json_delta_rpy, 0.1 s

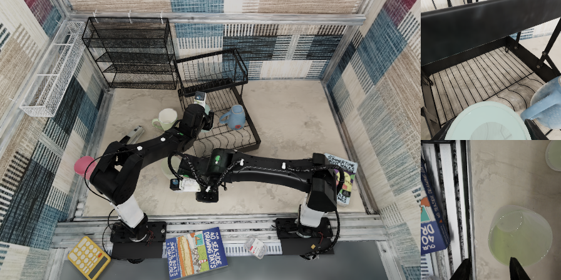R 95 60 145, 0 21 -98, 100 -1 0, 36. L 433 57 166, 87 -24 -43, -27 -96 0, 64. Camera -156 28 920, 51 0 -86, -2 -100 -2

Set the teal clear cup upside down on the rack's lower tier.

{"left": {"grip": 0.25}}
